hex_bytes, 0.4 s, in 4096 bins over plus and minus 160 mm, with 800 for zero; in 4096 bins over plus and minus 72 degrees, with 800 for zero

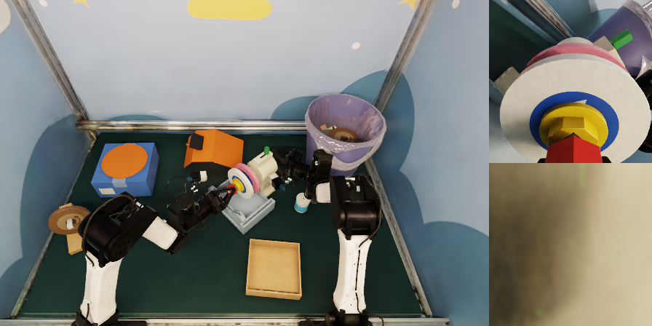R 128 772 677, -76 13 63, -9 -99 9, 50. L -36 771 528, 74 6 67, 41 -83 -38, 32. Camera 882, 1 76 64, 100 -2 0

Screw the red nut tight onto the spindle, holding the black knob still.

8008057FF800800800E617F97FE7F9808805CB3FFF
